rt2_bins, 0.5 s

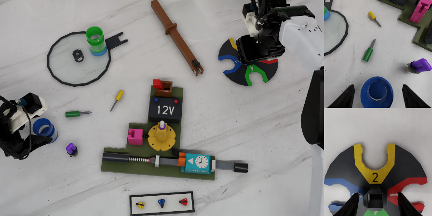R 516 -245 24, 26 6 -96, 24 -97 0, 58. L 293 290 63, 32 -63 -71, -89 -45 0, 69. Camera -10 16 853, 41 -1 -91, -1 -100 1

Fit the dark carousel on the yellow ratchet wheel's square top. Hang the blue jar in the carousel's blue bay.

0 128 127 128 128 128 128 105 128 128 128 129 128 128 75
